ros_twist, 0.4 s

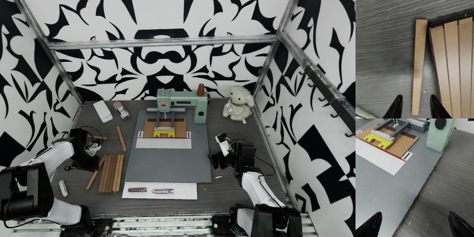R 295 -261 105, 71 39 -59, 48 -88 0, 89. L 253 342 51, 9 2 -100, -20 -98 -4, 35. Camera -132 -77 875, 64 0 -77, -2 -100 -2

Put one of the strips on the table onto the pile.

right_twist: {linear: {x: 0.000, y: 0.000, z: 0.000}, angular: {x: 0.00, y: 0.00, z: 0.00}}
right_gripper: {position: 0.090}
left_twist: {linear: {x: 0.004, y: -0.001, z: -0.035}, angular: {x: -0.02, y: 0.14, z: 0.02}}
left_gripper: {position: 0.036}
